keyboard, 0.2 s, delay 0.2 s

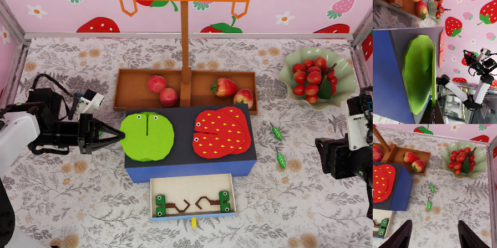R 298 601 245, -12 71 70, 98 -1 17, 62. L -169 692 298, 97 24 5, 24 -97 -1, 2. Camera 867, -1 90 43, 100 1 0

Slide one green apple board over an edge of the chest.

R> x1 L> a1 s1 x2
